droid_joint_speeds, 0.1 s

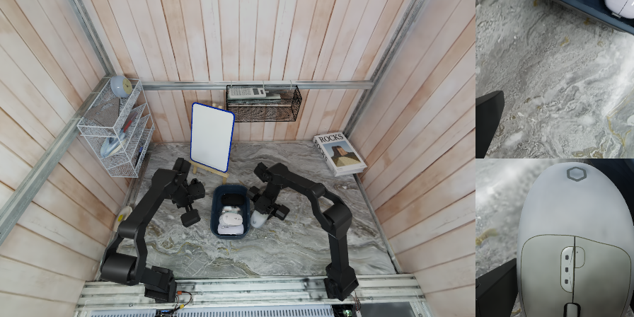R joints 32 120 89 -67 -19 -109, 280 -66 47, -27 22 -94, 64 77 -1, 58. L joints -12 86 70 -69 8 55, 266 226 136, 7 -17 -98, -92 -39 0, 86. Camera -111 50 901, 64 -1 -77, -2 -100 0

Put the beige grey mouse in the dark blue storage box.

[0.01, -0.05, 0.43, -0.43, -0.04, 0.30, 0.41, 0.00, 0.00, 0.00, 0.00, 0.00, 0.00, 0.00]
